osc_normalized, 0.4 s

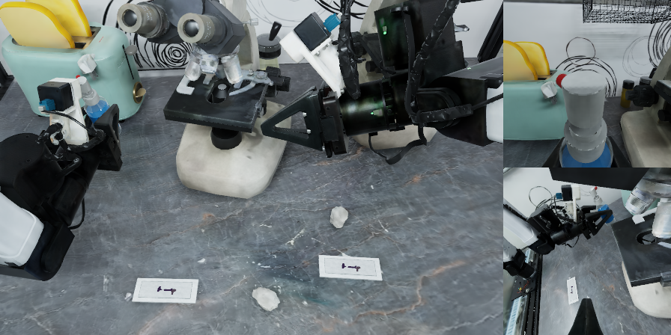R 299 -31 221, 15 93 -35, 88 -28 -39, 0. L 420 225 155, 99 -16 6, -16 -99 0, 34. Camera -59 3 553, 66 -1 -75, -4 -100 -2

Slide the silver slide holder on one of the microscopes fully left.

[0.054, -0.021, -0.013, 0.075, 0.141, -0.170, 1.00, 0.143, 0.244, -0.012, -0.006, -0.030, 0.059, 1.00]
